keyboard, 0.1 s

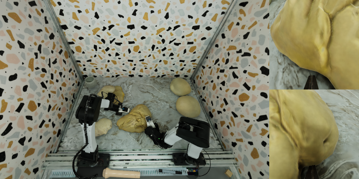R 124 863 374, -19 50 84, 94 -17 31, 0. L -42 859 473, 84 54 3, -20 37 -91, 0. Camera 878, 1 77 64, 100 -2 0

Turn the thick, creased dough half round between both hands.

R> d7 f1 w3 q1 j1 L> d5 s2 k4 l1
